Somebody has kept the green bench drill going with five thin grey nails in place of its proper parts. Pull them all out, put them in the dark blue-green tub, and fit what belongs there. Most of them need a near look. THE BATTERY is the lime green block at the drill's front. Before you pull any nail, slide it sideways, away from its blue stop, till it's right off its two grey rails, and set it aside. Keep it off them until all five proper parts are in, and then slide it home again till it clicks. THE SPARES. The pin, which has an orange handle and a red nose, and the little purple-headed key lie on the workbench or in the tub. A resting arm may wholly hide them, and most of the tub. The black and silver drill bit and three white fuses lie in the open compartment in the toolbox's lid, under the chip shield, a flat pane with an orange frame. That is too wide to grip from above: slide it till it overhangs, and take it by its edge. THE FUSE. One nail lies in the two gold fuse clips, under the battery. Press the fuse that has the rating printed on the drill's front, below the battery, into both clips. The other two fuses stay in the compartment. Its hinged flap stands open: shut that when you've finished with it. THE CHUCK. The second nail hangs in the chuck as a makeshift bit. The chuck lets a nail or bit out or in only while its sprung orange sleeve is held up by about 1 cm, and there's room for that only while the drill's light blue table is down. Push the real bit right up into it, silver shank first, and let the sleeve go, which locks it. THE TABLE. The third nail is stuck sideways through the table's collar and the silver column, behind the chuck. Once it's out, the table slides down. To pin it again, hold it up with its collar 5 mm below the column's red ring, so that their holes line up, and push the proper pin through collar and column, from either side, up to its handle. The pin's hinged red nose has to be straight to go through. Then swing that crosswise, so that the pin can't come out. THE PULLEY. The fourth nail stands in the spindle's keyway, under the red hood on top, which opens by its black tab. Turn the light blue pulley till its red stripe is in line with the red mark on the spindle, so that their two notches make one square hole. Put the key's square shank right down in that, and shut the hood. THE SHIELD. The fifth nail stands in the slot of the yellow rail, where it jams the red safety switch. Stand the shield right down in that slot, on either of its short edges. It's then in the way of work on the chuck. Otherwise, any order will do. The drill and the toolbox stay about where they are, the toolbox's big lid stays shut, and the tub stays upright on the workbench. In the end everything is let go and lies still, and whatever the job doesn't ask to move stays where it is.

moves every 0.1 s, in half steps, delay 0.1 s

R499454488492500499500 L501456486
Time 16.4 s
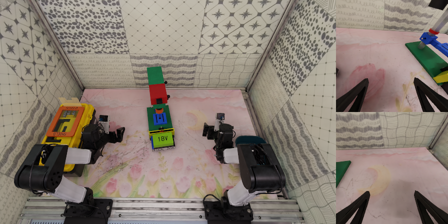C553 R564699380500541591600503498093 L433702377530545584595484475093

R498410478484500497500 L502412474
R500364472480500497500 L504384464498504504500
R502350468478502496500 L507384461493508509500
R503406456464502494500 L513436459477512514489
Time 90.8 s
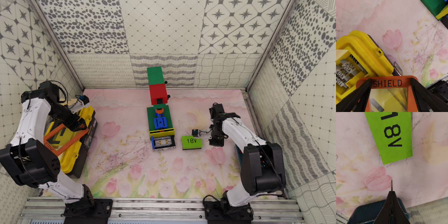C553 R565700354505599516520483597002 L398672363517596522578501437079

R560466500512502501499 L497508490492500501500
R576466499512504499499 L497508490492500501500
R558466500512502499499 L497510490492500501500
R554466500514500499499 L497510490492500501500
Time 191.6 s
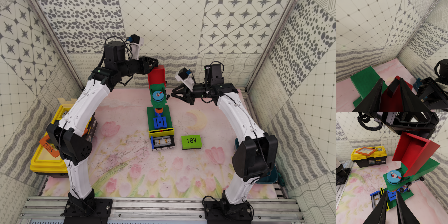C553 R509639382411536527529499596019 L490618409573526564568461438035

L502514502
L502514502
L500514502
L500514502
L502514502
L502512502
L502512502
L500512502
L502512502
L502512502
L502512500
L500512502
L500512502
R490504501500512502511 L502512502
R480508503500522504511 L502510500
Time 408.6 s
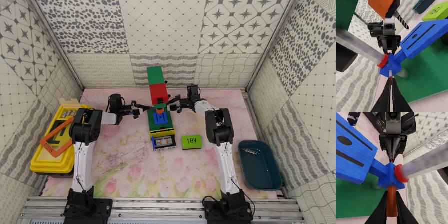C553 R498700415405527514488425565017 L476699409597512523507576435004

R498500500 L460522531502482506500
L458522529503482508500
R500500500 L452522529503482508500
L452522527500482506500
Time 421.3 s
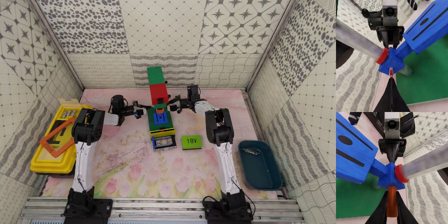C553 R498700415405527514488424564017 L477702413594515532510577437000

R475496482500492502500 L494504498
R475496482500492502500 L502504500
R475496482500492502500 L508504499
R475496482500492502500 L514502501
R475496482500492502500 L514502503
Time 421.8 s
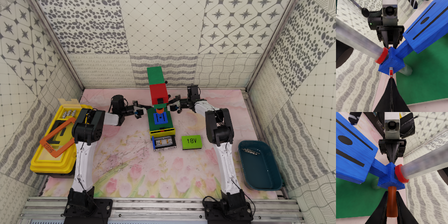C553 R498700415405527514488424564017 L477702414594515532510577437000

R475496482500492502500 L514502501
R475496482500492502500 L512502499
R475496482500492502500 L512502499
R475496482500492502500 L512502499
R475496482500492502500 L498502498
R475496482500492502500 L484502497
R481496487500494502500 L474502494
R487498493500496502500 L467502490
R492498495 L467502488
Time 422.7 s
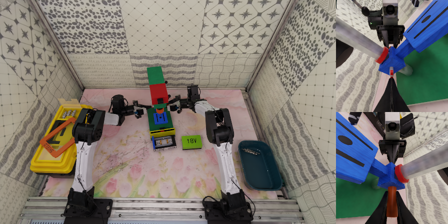C553 R498700415405527514488424564017 L477702414594515532510577437000

R492498495 L465500486
R494498496500498500500 L467494484
R496498496 L469490482
R496500498 L471484482
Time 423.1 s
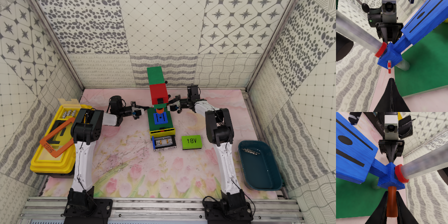C553 R498700415405527514488424564017 L473705413593516533510575435000

R498500498 L471478484
L475472486
L481470489506502500500
L485466491506502500500
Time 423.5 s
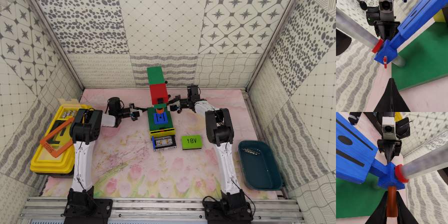C553 R498700415405527514488424564017 L471706412593516532510574434000

L487464491508502499500
L487464491508502499500
L487462493508502499500
L490464497508502499500
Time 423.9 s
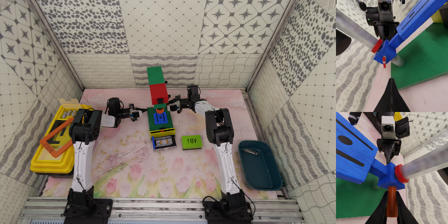C553 R498700415405527514488424564017 L470705411593516532510575435000

L492476499
L496494496
L500508496
L502510496
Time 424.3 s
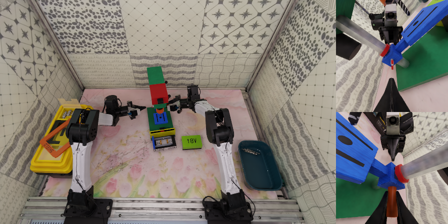C553 R498700415405527514488424564017 L469701411594515532509577437000

L500506500
L500506500
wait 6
R500500500500500500521 L488476495496498500500
R500500500500500500521 L473450490494496500500
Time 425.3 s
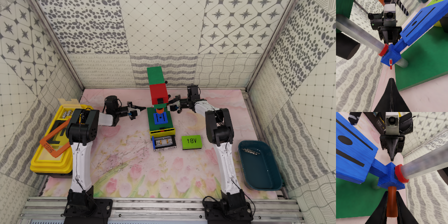C553 R497700415404527513488424564023 L469702411594515532509576436000

R506500504500502500513 L475448490496496500500
R515494509 L473434488496490498514
R515494509 L479442481492488499506
R515494509 L480454471480482499500
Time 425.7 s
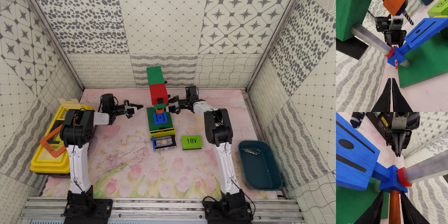C553 R496701414404527512487424564036 L465694408593516534511574434008

R515494509 L476452474476476502500
R525494512 L474450474474470502500
R535496518 L472452474472468502500
R550494521 L464456474468464500505
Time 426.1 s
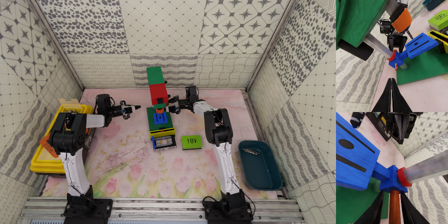C553 R496701414404527512487424564036 L463686401589521541517567428003

R566494524500506500500 L456458473464460500505
R582496520498506500500 L446462472462456501505
R598498523496508500500 L440462472460454501500
R600492503490512499500 L432470477460452501500
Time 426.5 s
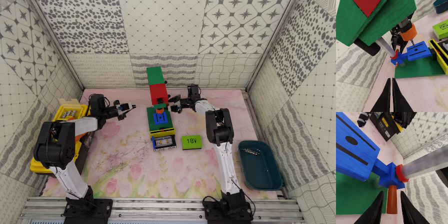C553 R501700416404526512487423562036 L456678395581528552530556423006

R593488482482518497500 L426478477458452499500
R579486446474524494500 L422490479458454499500
R565458431474528494500 L421496481460456499500
R555436454485528493500 L437502486466464498500
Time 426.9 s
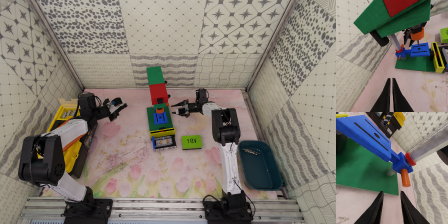C553 R511705406406530514490434575036 L446672391569537562546544423006

R554430464487532493500 L437500486468466498500
R557446460483536491500 L435492484470464498500
R557468460479534491500 L441484488476468500500
R561470460477536490500 L437472490478466500500
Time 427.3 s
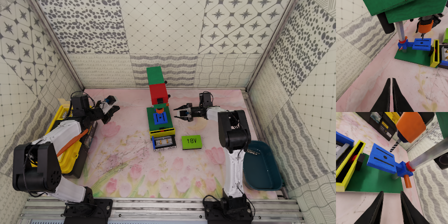C553 R514698395408535520496441581036 L437674388559547565558531425006

R565468457477538490500 L435466492478466500500
R563472460477536490500 L439472494480468499500
R563468454477536490496 L437472490480468499505
R565470449473538490500 L435472486476466500505
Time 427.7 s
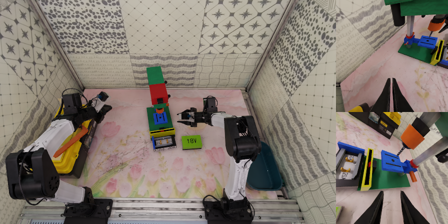C553 R518694387412540527503450586035 L428670386550554568568523431008

R561482448473536492500 L441474488480468501500
R562482446471538490500 L437468486480466501500
R562484440469540490500 L435472482478466502500
R560490444469536490500 L439474484480468501500
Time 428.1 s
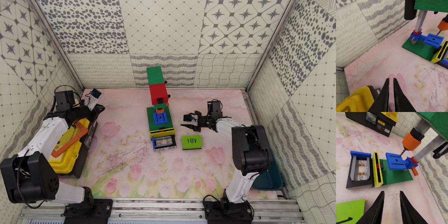C553 R523691376418547532513460591033 L420668384540562567578515439010

R562486440469536490500 L435472482480468501500
R564490433465538488500 L435474480476466500500
R560498436467536490500 L441476482480470501500
R559496430465536490500 L437478482478468502500
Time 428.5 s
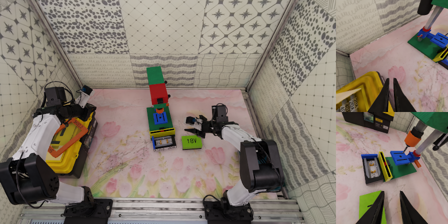C553 R528687366423553536523470593033 L410663382530568567586510450010

R561500426463538489500 L435488480472466500500
R557504430465536490500 L439490484474468500500
R557502424465538488495 L437492484474468500505
R560504418461538489495 L436498478470466498505
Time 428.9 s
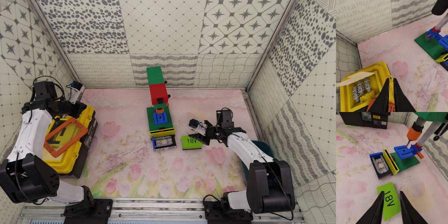C553 R532684356429560538533480592031 L402659379521574564592506462012

R557508426463536490500 L440498480472468500500
R559506420463536490500 L436496480472466500500
R558510412459538489500 L434496476470466500500
R553512418463534489500 L438498480474470500500
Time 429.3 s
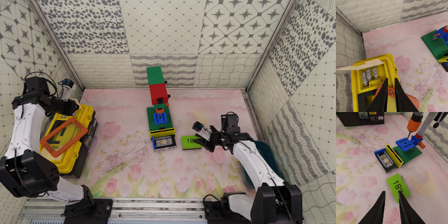C553 R537682346436567539544490589029 L393657377513581557597502475014

R542514441471528492500 L438500478472468500500
R534522464478520494500 L438504474468468498500
R529524478481516493500 L445512482468470500500
R525520484488514495500 L453524485470474500500
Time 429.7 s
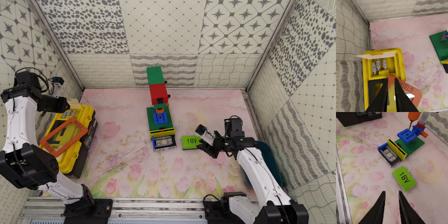C553 R539681340440571537550497587029 L384655375506587549599499489014

R523516488490512495500 L475542488472482500500
R523514490492512495500 L484550497476488502500
R519510491494508496500 L488548503480492503500
R512506493498506498500 L491546509484494503500
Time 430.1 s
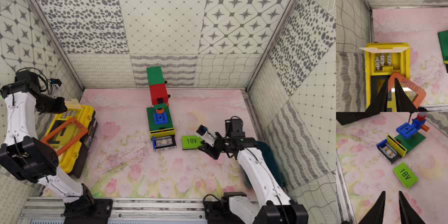C553 R541683339443574536553500584029 L382660374504592540600498495014

R506500496 L492544507484496503500
L496536506488496503500
L499532508488498503500
L499530508490498503500
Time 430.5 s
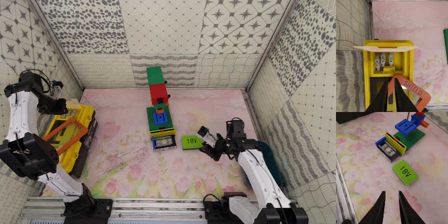C553 R542683338444574537555500584029 L381663374503593536600498496014

L497532510490498503500
L497534510490498503500
L497534510490498503500
L499530510490498503500
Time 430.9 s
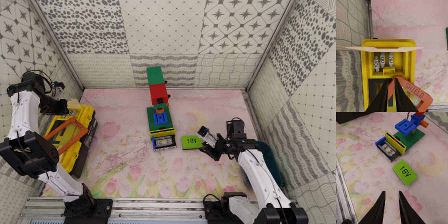C553 R542683338444574537555500584029 L381666375503594533600498496014

L499524508492498503500
L498520506494498502500
L496516506494498502500
L496516506494498502500
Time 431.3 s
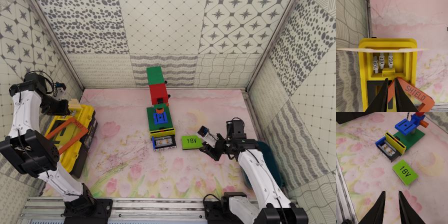C553 R542683338444574537555500584029 L381667375504595532600498496014

L496516506494498502500
L498512506
L498504504
hold
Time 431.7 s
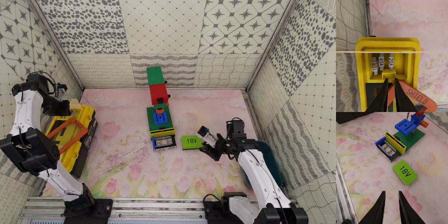C553 R542683338444574537555500584029 L381670376503596529600498497014

L498496502
L498496502
L500496502
L500496502
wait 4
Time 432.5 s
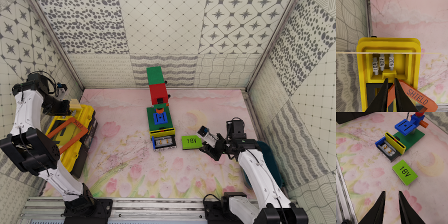C553 R542683338444574537555499584029 L381669376502595530600499497014

hold
L501500508500500502505
L501500516498500502505
L502502524496500504505
L502506524494500504500
L503512520490498503500
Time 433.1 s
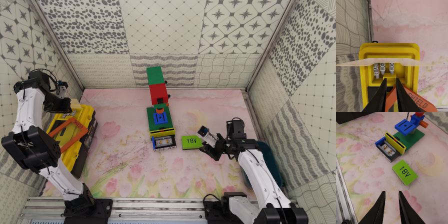C553 R542683338444574537555499584029 L381668381500595531600501497020

L503512516488498503500
L501518508488498501500
L500524498486498501500
L501526492486498499500
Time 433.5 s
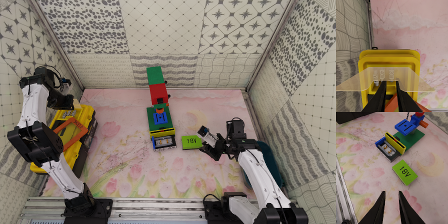C553 R542683338444574537555499584029 L381670384499596528600502497020

L501524492488498499500
L501522492490500499500
L501522492490500499500
L501520492492500499500
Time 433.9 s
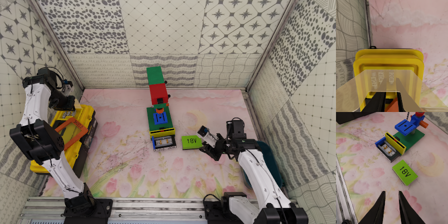C553 R542683338444574537555500584029 L381673384499597525600502497020

L501518492492500499500
L501512490494500498500
L501512490494500498500
L501512490494500498500
L501512490494500498500
L501512490494500498500
L501510492494500498500
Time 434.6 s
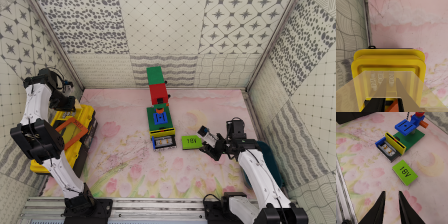C553 R542683338444574537555500584029 L381674384500597523600501497020

L501510492
L500508494
L500504496
hold
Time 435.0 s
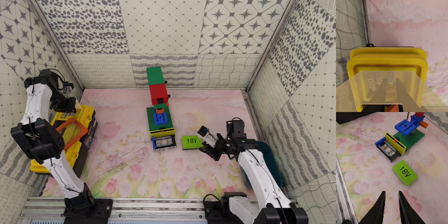C553 R542683338444574537555500584029 L381675383500598521600500497020

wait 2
L500504500
L500510500498500498500
L498508502
L498508504498500500500
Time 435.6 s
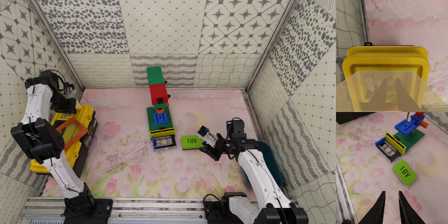C553 R542683338444574537555500584029 L382676383501598519600500497020

L498512504
L498512504498500498500
L498514504496500498500
L498510504
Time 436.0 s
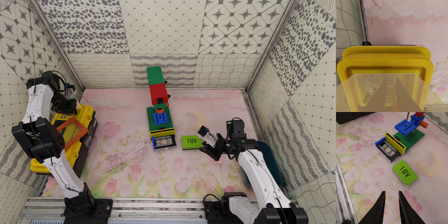C553 R542683338444574537555500584029 L382679383501599517600499497020

L500504504
L498496504
L498496504
L498496504
L500496504
L500496504502500500479
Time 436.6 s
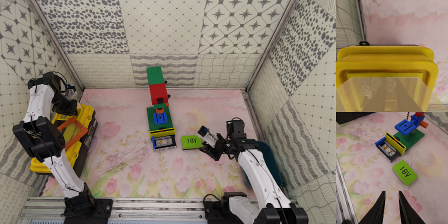C553 R542683338444574537555500584029 L382680383502599516600499497020

L498496504502500500479
L498496504502500500490
L500498506502500500490
L500498504502500500490
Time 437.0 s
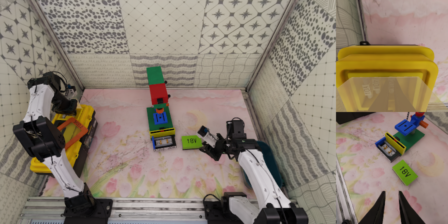C553 R542683338444574537555500584029 L381679383502599516600499497010

L500498504
hold
L500498504
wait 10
L500488502504500502490
L500478504508500501490
L500470504510500503490
L500460504512500503490
L500450502516500505490
L500438502519500507490
L500418498525500508490
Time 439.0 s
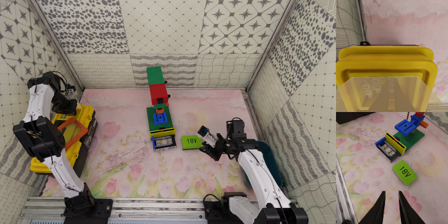C553 R542683338444574537555500584029 L381679383501599516600499497011

L501398492529500510490
L520394475529504510490
L541402461527508508490
L549428453516508505490
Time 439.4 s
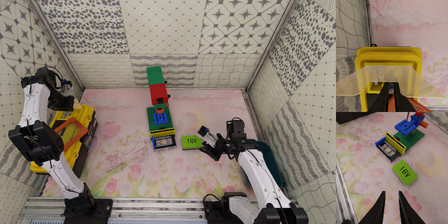C553 R542683338444574537555500584029 L382666382497596529600504496011

L567466451506516504490
L577494455500522504490
L579508456496524504490
L581506458498526506490
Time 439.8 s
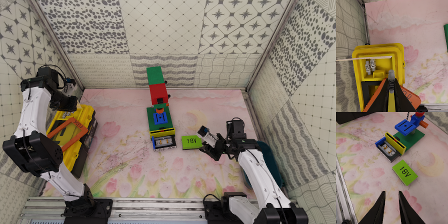C553 R542683338444574537555500584029 L395664377500595531599504487011

L578504463503528508490
L577506461503530510490
L577508461503532512490
L576510463503532514490
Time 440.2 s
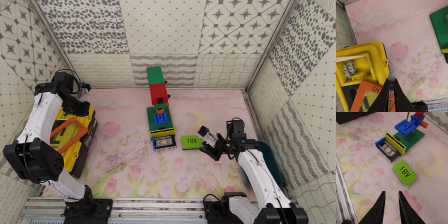C553 R542683338444574537555500584028 L409666373504595531596505471010

L574512463503530514490
L572512465503530514490
L570510465503530514490
L570512463503530514490
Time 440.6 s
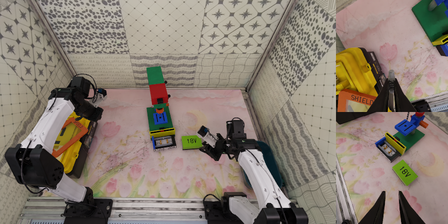C553 R542683338444574537555500584028 L424670369507595531589508455010

L570512463503528514490
L568514461503528514490
L568512463503528512490
L566514463503528512490
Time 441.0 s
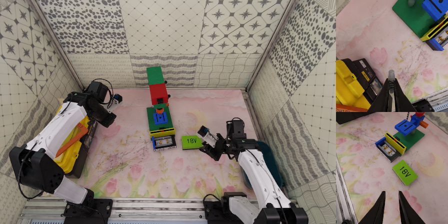C553 R542683338444574537555500584029 L438673365509595529579511440010

L566512465505526512490
L564514466505526512490
L564516466503526512490
L564518468503526512490
